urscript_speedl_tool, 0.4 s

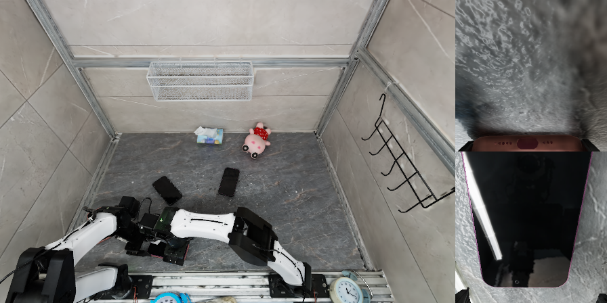R -165 839 235, 0 100 1, 19 -1 98, 86. L -290 871 254, 37 93 -8, 19 1 98, 74. Camera 888, 0 77 64, 100 0 0

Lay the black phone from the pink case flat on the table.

speedl(in_tool([0.001, -0.001, 0.023, 0.00, 0.00, 0.00]), a=5) # right
rq_move(12) # right
speedl(in_tool([0.000, 0.000, 0.000, 0.00, 0.00, 0.00]), a=5) # left
rq_move(164) # left
